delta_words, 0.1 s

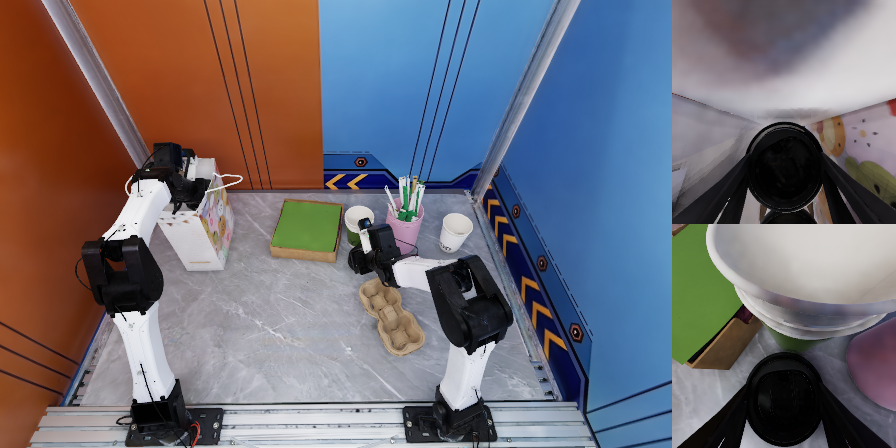R 87 811 577, -26 70 67, 93 0 36, 68. L -405 681 700, -2 78 62, 100 0 3, 69. Camera 858, 0 76 65, 100 0 0

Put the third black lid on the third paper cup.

R left 1 up 2 away 8 tipaway 0 close 5 L right 3 up 15 near 1 tipaway 2 close 6
